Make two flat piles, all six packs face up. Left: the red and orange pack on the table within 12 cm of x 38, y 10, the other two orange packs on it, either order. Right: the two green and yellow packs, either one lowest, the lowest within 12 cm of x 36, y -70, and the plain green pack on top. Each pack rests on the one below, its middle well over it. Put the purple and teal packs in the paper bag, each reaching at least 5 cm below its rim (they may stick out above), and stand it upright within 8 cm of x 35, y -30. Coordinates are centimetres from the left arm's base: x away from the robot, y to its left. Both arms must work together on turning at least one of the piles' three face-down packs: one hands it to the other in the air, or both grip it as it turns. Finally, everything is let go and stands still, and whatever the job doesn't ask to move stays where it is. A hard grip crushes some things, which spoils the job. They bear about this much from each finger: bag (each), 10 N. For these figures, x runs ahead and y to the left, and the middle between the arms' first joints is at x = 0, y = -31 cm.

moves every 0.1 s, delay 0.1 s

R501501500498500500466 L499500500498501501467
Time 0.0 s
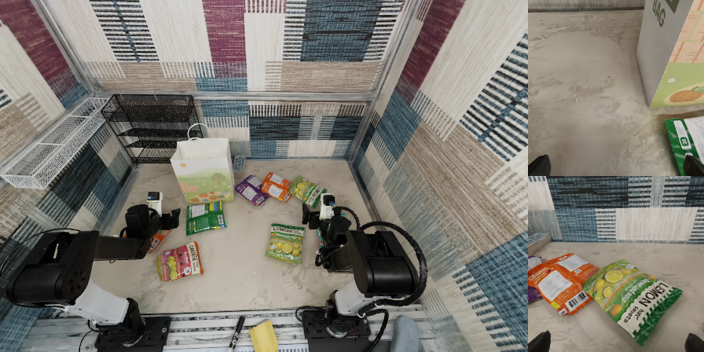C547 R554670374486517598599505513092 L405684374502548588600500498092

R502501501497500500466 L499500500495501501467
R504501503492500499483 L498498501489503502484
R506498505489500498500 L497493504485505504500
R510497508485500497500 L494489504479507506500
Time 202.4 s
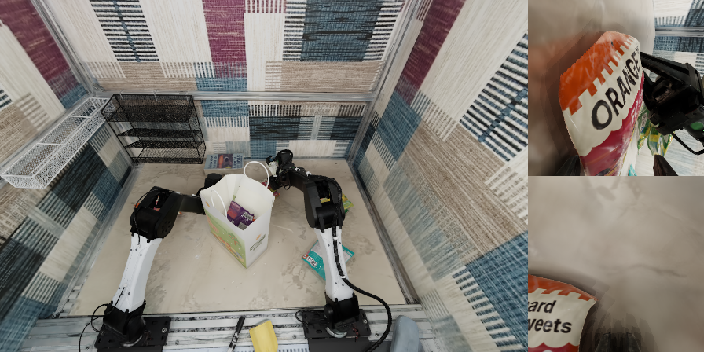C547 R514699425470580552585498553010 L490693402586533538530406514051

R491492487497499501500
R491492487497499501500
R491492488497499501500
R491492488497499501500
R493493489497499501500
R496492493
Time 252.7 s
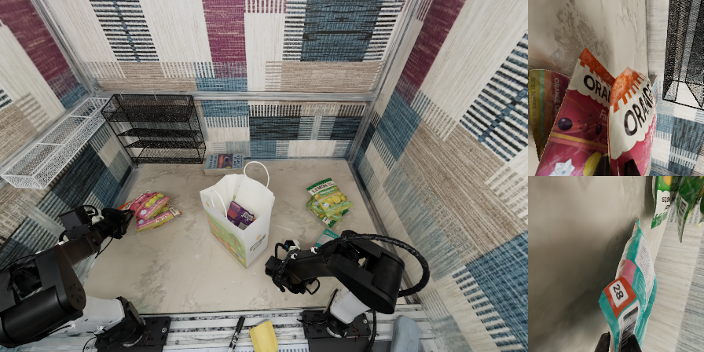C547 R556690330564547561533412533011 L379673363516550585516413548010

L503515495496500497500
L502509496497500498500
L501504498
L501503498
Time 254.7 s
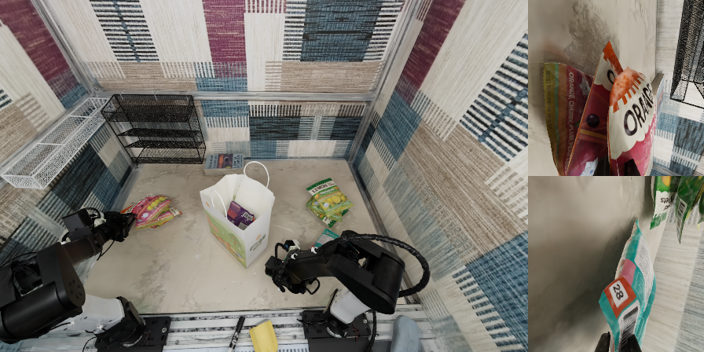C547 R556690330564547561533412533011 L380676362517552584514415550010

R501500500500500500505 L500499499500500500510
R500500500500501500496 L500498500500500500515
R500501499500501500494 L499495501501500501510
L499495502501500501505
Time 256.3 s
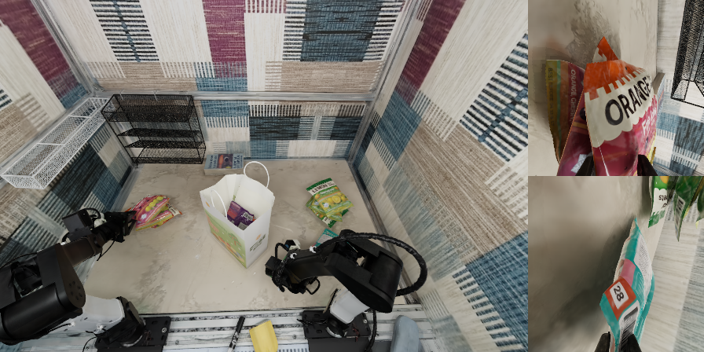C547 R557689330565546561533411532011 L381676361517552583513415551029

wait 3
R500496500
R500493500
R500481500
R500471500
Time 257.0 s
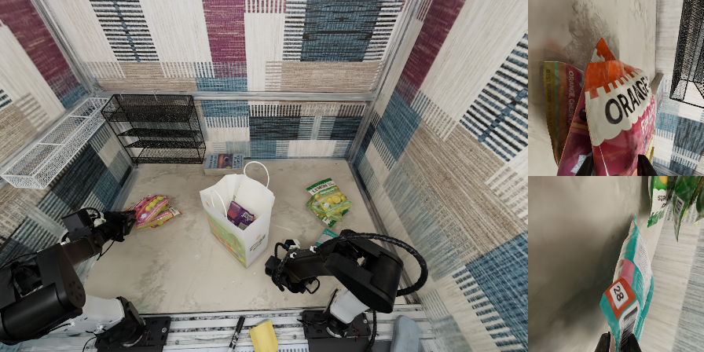C547 R557688330565546560533411532011 L380676362517552584514415550029

R501459500
R503453498
R505450496498499497500
R507449495497499496500
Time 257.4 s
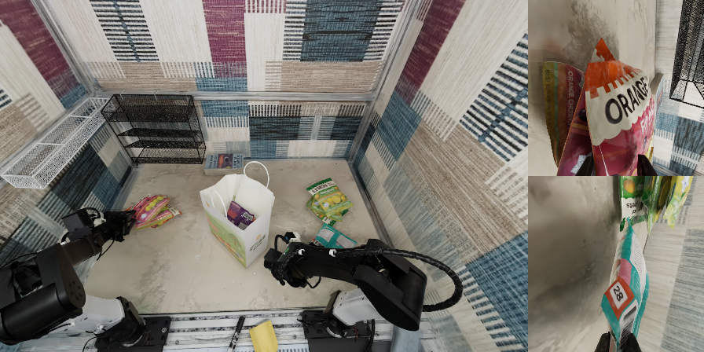C547 R555677331563547561537412530011 L380676362517552584514415550029

R507447496498498498500
R507445498499497500500
R505440501502493504500
R504437504505489507500
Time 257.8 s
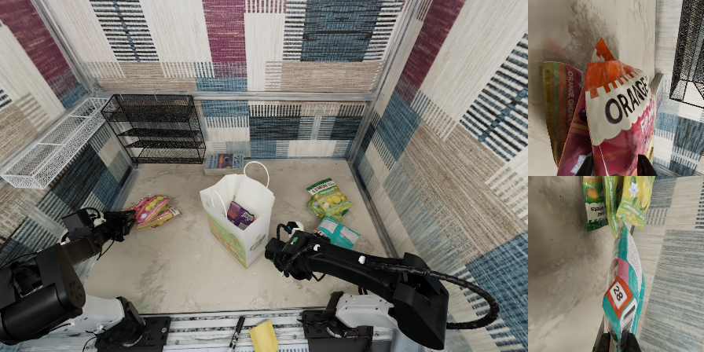C547 R555660332561548563539413529011 L380676362517552584514415550029

R502433508508484512500
R499431512510481515500
R489429514510479520500
R476429516510476523500
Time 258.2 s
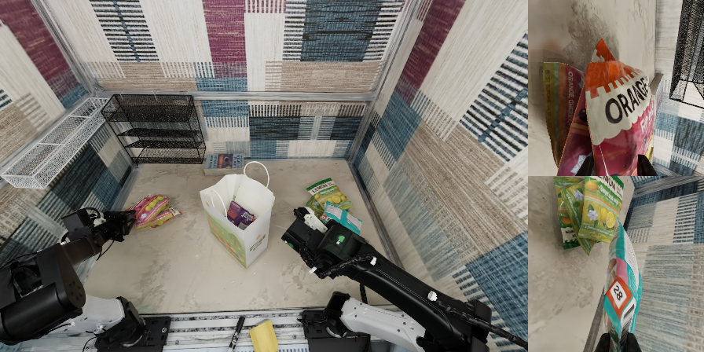C547 R558639332544551574550418527011 L380676362517552584514415550029

R462428515509474528500
R453430514508472531500
R446429509505472535500
R442427507504472537500
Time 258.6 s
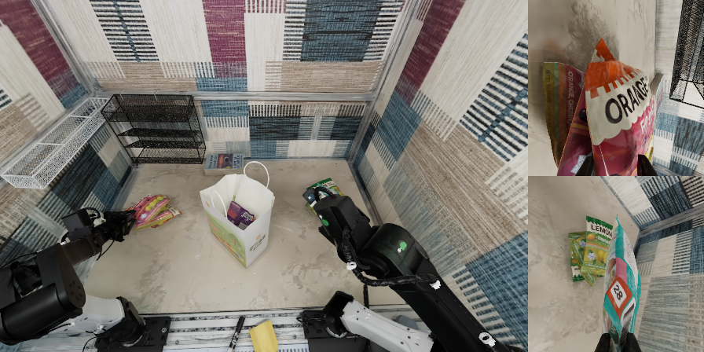C547 R552619334516555582564432534011 L380676362517552584514415550029

R437429503500472538500
R436434499497472537500
R436440493495474535500
R437445488494476533500
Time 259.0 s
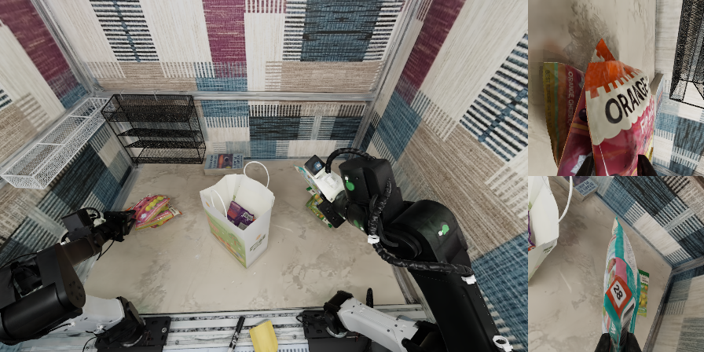C547 R538599334481559578574456551011 L380676362517552584514415550029

R439452484493479530500
R441455481492481528500
R443461484492484525500
R448461485492487523500
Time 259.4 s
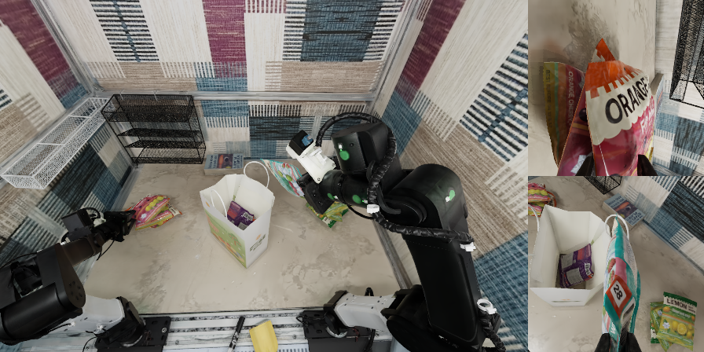C547 R522589332456563564570480568011 L380676362517552584514415550029

R452466491494489521500
R454470497495490519500
R457479505496492516500
R457481510498493514500
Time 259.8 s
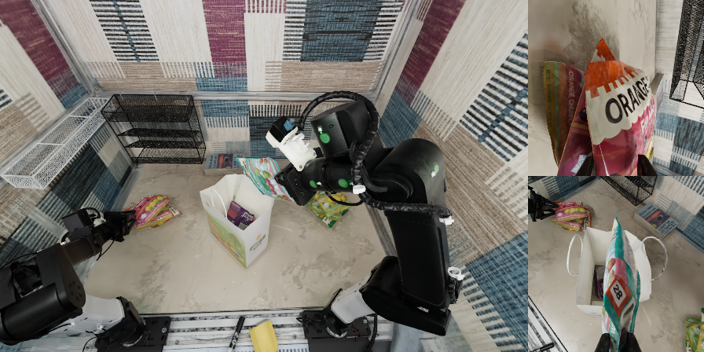C547 R509585330445565553567497574011 L380676362517552584514415550029

R458485516500494512500
R459487520502495510500
R463488520503495509500
R465486520505495510500
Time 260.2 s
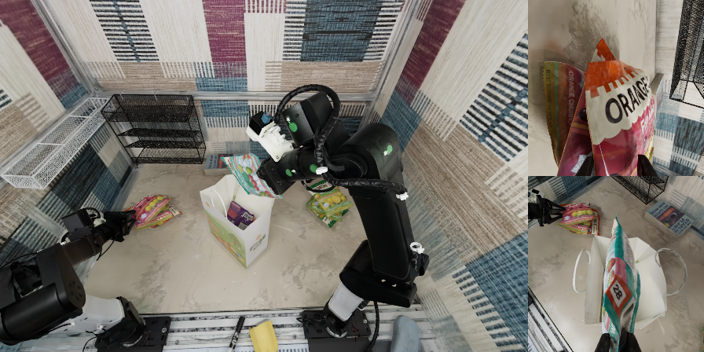C547 R499588337444568547566502575011 L380676362517552584514415550029

R471482513505495510500
R476478509506495511500
R481475505507496512500
R489482498505496509500
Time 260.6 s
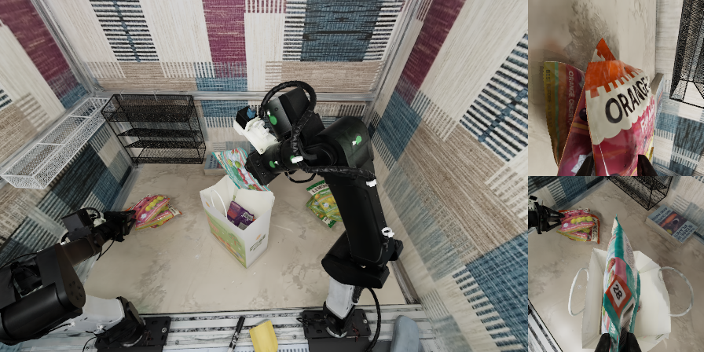C547 R493589342443567547566503575011 L380676362517552584514415550029

R491482496505496508500
R491474496507496511500
R491469495508496512500
R491469495508495512500
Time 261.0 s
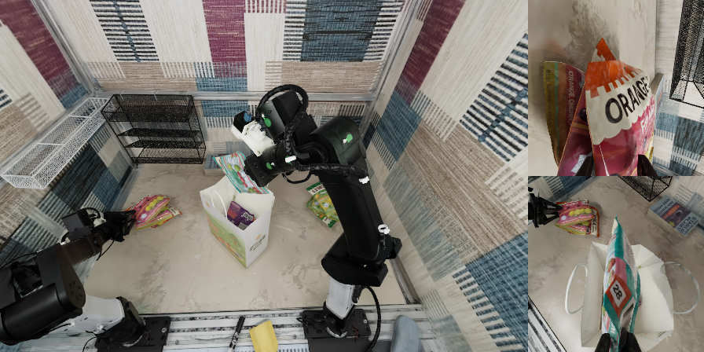C547 R493592343445570545566503575011 L380676362517552584514415550029

R492472496508496511500
R491484500505497507500
R491490504504498505500
R491489506505499505500
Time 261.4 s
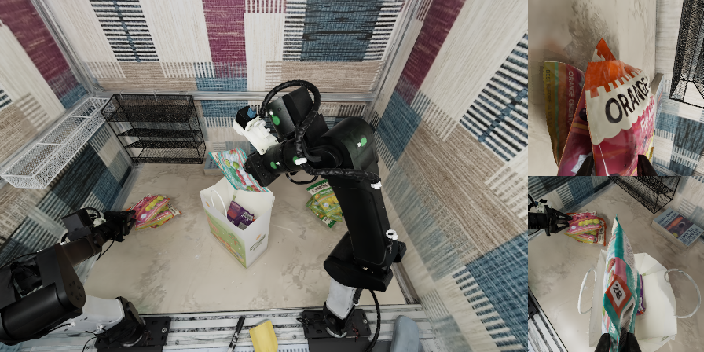C547 R492587340439565545563505577011 L380676362517552584514415550029

R494490506504499504500
R497493504503500503500
R500494502
R500498502
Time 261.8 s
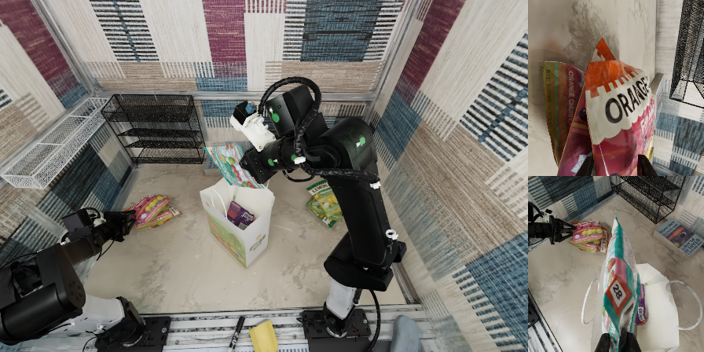C547 R490585341436561547562506578011 L380676362517552584514415550029

hold
R502501500
R502501500
R502501500
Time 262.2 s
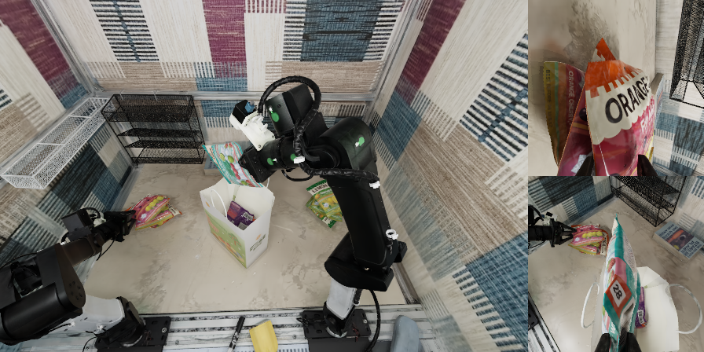C547 R490585341436561547562505578011 L380676362517552584514415550029

R502500500
R502500500
hold
hold
hold
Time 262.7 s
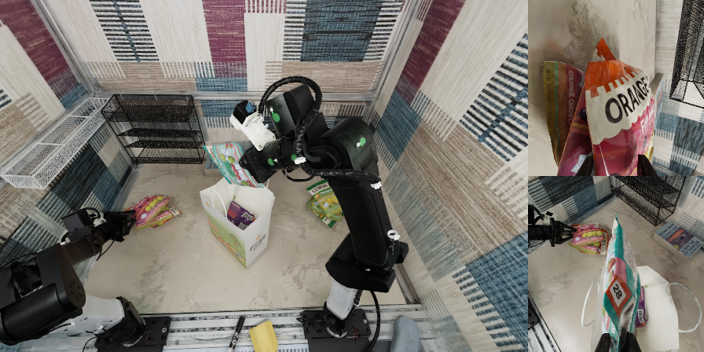C547 R490584341436561547562505578011 L380676362517552584514415550029

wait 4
R499504501501495498500 L500503499500500500495
R499507501503490496500 L499506499500500500495
R498518500500489493500 L499506499500500500482
R497526499497489491500 L499506499500500500484
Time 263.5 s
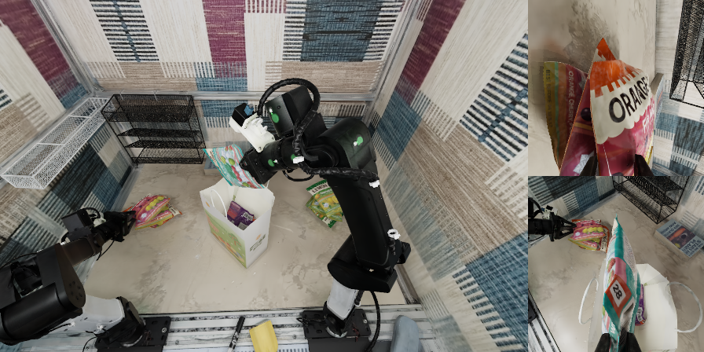C547 R490587342436563545560503580011 L380676362517552584514415550021

R496533497494491490500 L500506499499500500492
R497538497492492489500 L500506499
R499541497491494488500 L500507499
R500540497491495489500 L500506499
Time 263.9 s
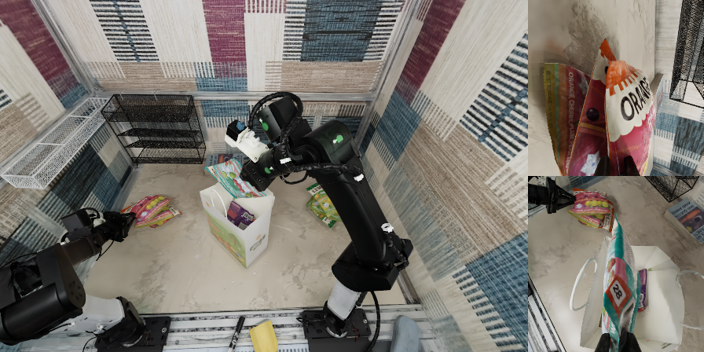C547 R490598342442573535554502584011 L380676362517552584514414550010

R499539497492496490500 L501506498
R499538498492496490500 L501505498
R494536502491499490500 L501505498
R491535506491501490500 L501505498
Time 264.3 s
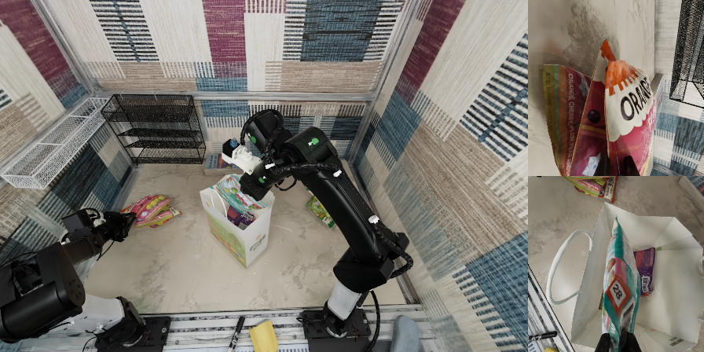C547 R489611342450582527552504586011 L380676362517551584514414549010

R487541509489503488500 L501504498
R485549511486504486500 L501503498
R485551508486505486500 L500502499
R488548504486505486500 L500502499
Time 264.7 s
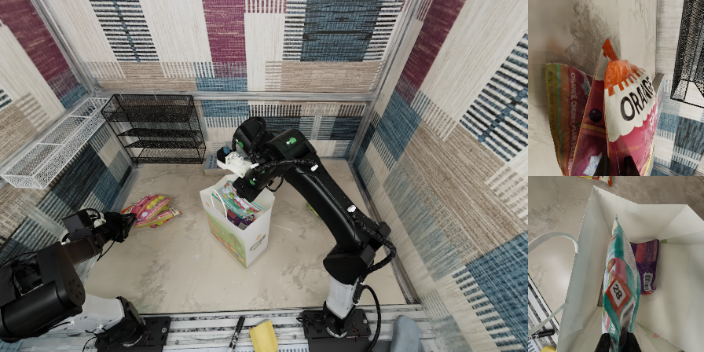C547 R485622346458588521554505584011 L380677362517552584514414550010

R493542500488505487500 L500502499
R496540498488506488500 L500502499
R500536497489507488500 L500502499
R502535497489507488500 L500502499
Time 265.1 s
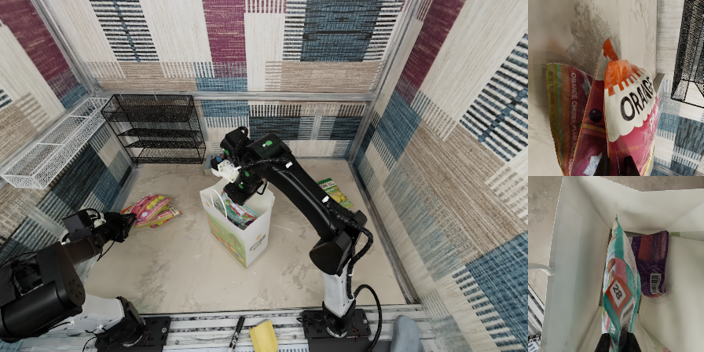C547 R481632348466593515558508581011 L380677362517552584514415550010

R503535496489507488500
R503534495489507488500
R504529494491505489500
R505525492492504490500
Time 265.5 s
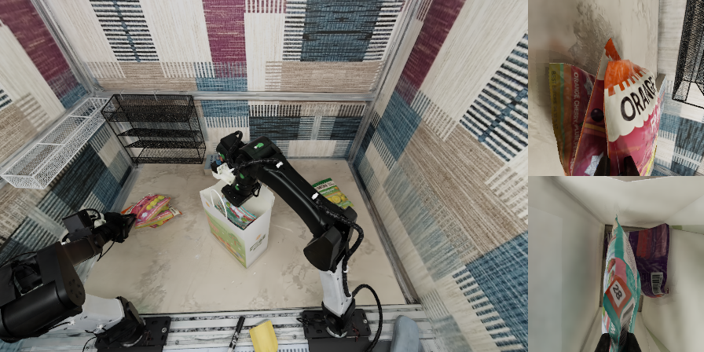C547 R480638350471595513563509577011 L380677361517552583514415551010

R506521491492503491500
R506519491493502492500
R506517491493501492500
R506517491493501492500
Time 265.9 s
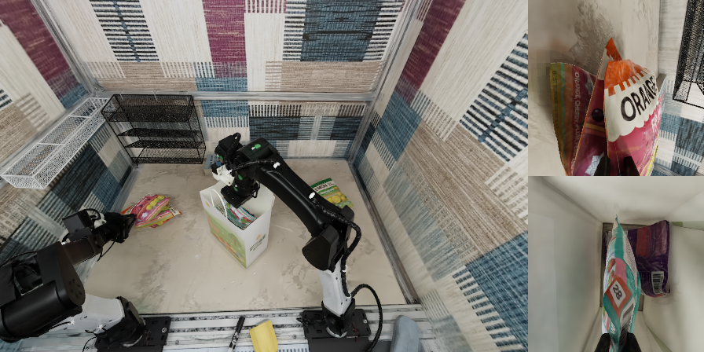C547 R480639350473595513565509575011 L380677361517553583514415551010

R506516491493500493500
R506516491493500492500
R506515491494500493500
R506511492495500494500
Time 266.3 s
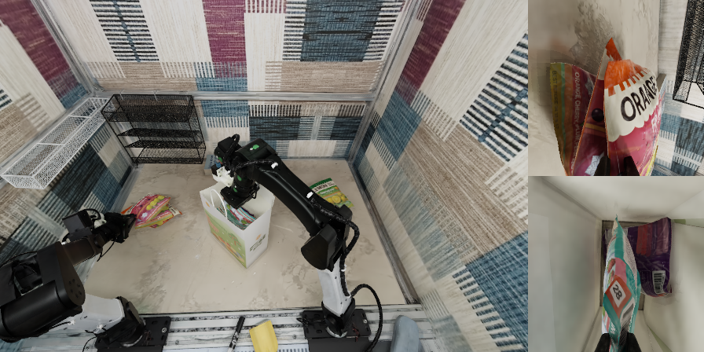C547 R480642350475596511565509575011 L380677361517553583514415551010

R506504493497500496500
R505501496
R503500498
hold
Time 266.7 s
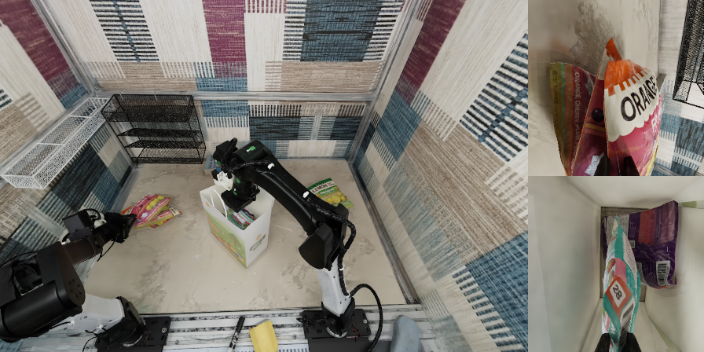C547 R481644348480598507566508575011 L380677361517553583514415551010

hold
hold
hold
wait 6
R500501501 L500498500
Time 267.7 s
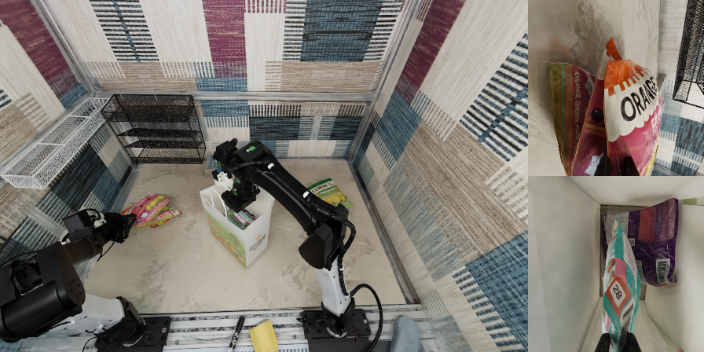C547 R482644348480598507566508575011 L380677361517553583514415551010

R501502500501501501500 L501496500
R502506500503501502500 L501490501
R504510500504501503500 L501484502
R505504499506501505513 L501477502
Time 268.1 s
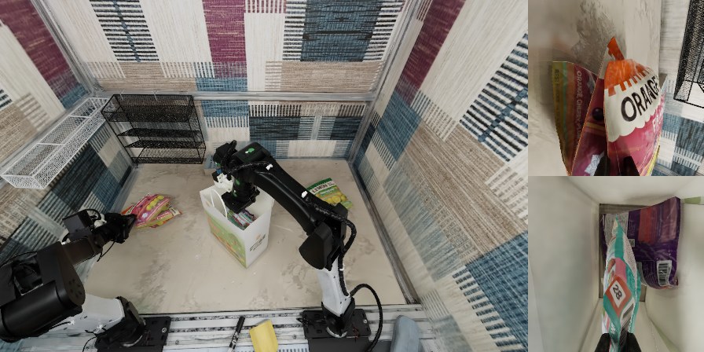C547 R482647348481598506566508575011 L380678361517553583513415552010

R503493501508502507513 L501470503
R501488503508502507508 L504470500504500501500
R501490503506501505500 L506471499505500502500
R501491501503500503500 L507475499505500502500
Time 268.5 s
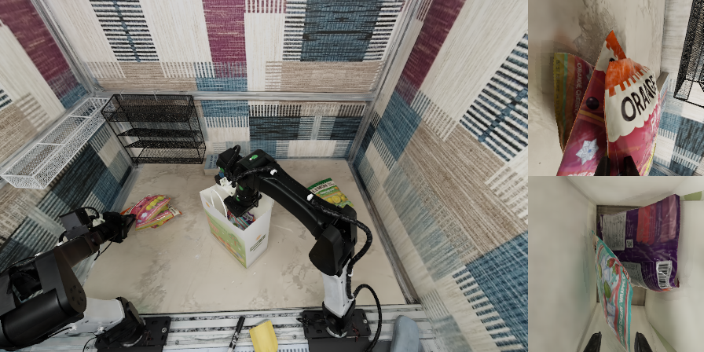C547 R482648348478597510566507574023 L381675359518556581511417554009

R502489498502498502500 L507480499505500502500
R502471496502494504500 L505485500504500501500
R502454493503490506500 L503487501504500501500
R506443491506489508500 L502489502504500501500
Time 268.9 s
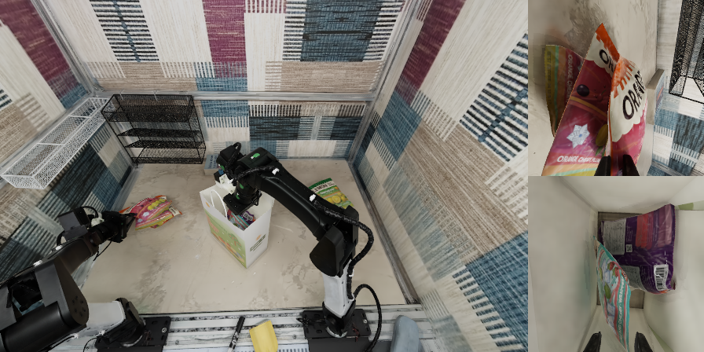C547 R482643348474596513565507576023 L383672359518555582513416553009

R512449487505490508500 L502490502503500501500
R520457483505490507500 L502490502503500501500
R525452480508490510500 L502490502503500501500
R527442479512491514500 L501491502503500500500
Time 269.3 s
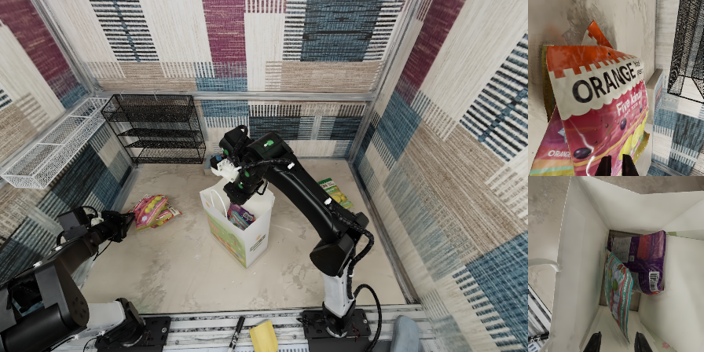C547 R482628347465592518557506582023 L383671359517554582513416552008

R526435479515492517500 L500495502
R517436484514495518500 L500497502
R508439491513498517500 L500498502
R501447498511500515500 L500498501
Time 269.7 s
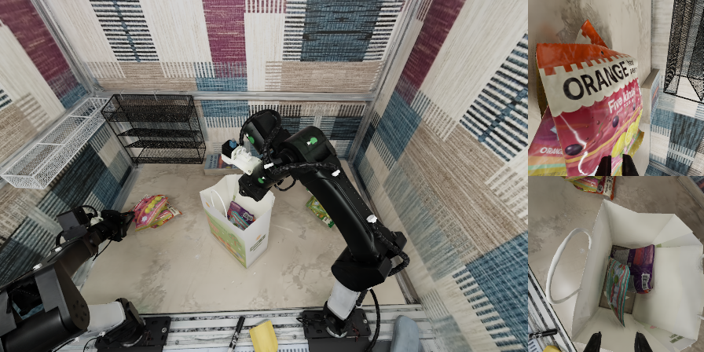C547 R489608341449581529552502585023 L383670359517553583512415551008

R500457499508501513500
R498480501503500507500
R497497502499500503500
R497505502
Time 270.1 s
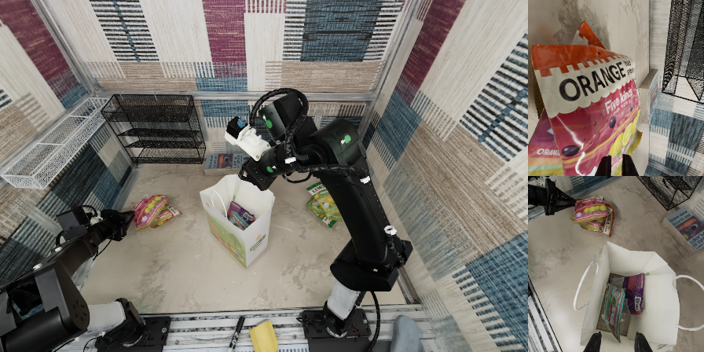C547 R490593341439570538552499585023 L383669359517552584513415551008

R498505502
R498504502
R498504502
R499502502
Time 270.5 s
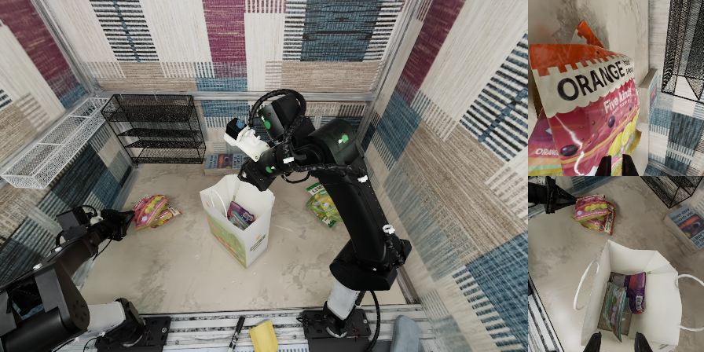C547 R490594341439570537552500585023 L383669359517552584513415550008

R499501502
R499498502
R499494501
R500494501
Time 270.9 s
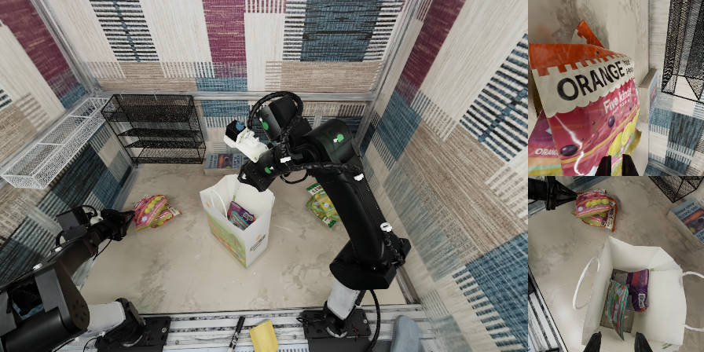C547 R489596341440572535552502585023 L383669359517552584513415550008

R501494500
R501495500
R501496499
R501496499
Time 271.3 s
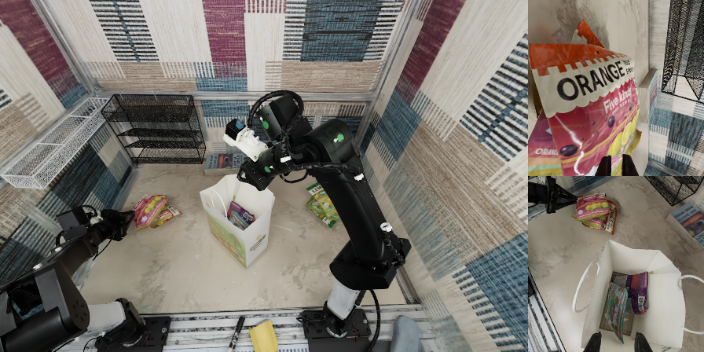C547 R489596341439571536552502585023 L383669359517552584513415550008

R502497498
R501497499
R501498499
R501499499
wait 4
R504500499500502500527 L501496498
